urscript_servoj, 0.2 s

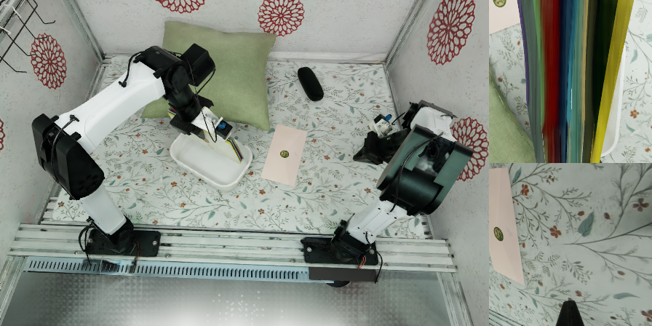R joints -31 94 64 -68 -29 -20, 257 -364 89, 16 47 -87, -19 -85 -50, 0. L joints -36 98 96 -80 10 85, 255 82 198, 3 -23 -97, -84 52 -14, 17. Camera -191 -43 839, 49 2 -87, 4 -100 0
servoj([-0.5480, 1.6486, 1.1162, -1.1917, -0.5113, -0.3496]) # right
rq_move(255) # right
servoj([-0.6309, 1.7097, 1.6779, -1.3951, 0.1800, 1.4835]) # left
rq_move(209) # left

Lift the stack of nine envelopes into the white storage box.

servoj([-0.6219, 1.7047, 1.6804, -1.4449, 0.1959, 1.4835]) # left
rq_move(250) # left
